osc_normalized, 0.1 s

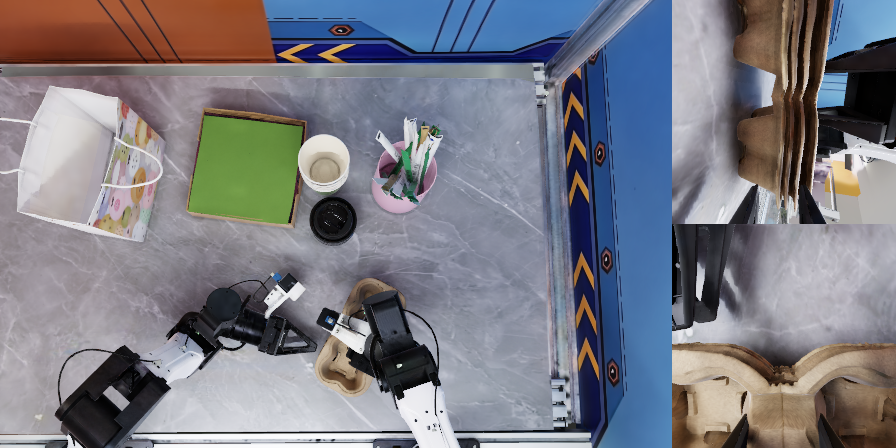R 228 -184 64, 12 31 -94, 89 -46 -3, 39. L 212 -86 49, -31 -94 -15, -2 -15 99, 26. Camera 288 -137 1152, 14 0 -99, -1 -100 0

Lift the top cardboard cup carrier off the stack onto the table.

[0.001, -0.002, 0.000, -0.004, -0.001, -0.001, 0.30, 0.000, 0.000, 0.000, 0.000, 0.000, 0.000, 0.44]
